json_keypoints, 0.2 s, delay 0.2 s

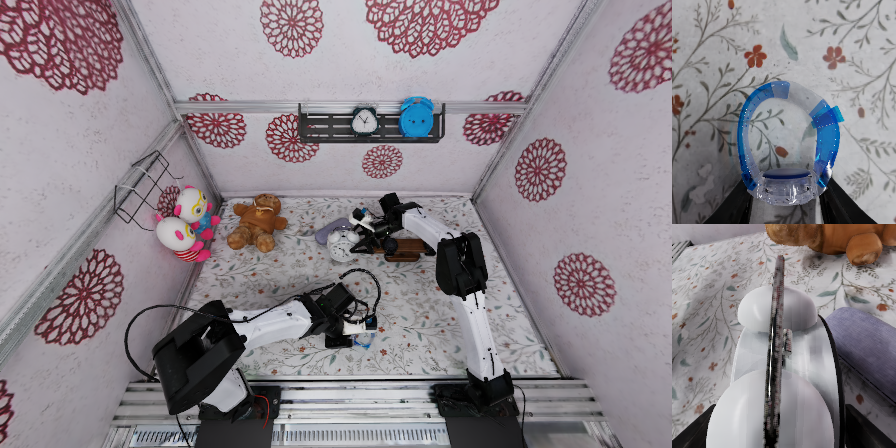R 454 -5 84, -12 86 -50, 98 2 -21, 80. L 160 16 22, -1 -48 -88, -100 3 0, 44. Camera -58 59 799, 64 -1 -77, -1 -100 0
{"right": {"points": [468.5, -107.8, 143.7, 405.5, -5.3, 94.5, 503.1, -3.7, 74.1]}, "left": {"points": [160.9, 73.6, 127.6, 127.6, 17.1, 22.2, 191.7, 15.5, 22.2]}}

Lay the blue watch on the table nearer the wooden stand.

{"right": {"points": [472.7, -166.3, 186.4, 413.1, -62.7, 135.4, 511.3, -63.1, 117.4]}, "left": {"points": [163.2, 70.5, 134.4, 137.5, 13.8, 28.9, 186.6, 12.6, 29.0]}}
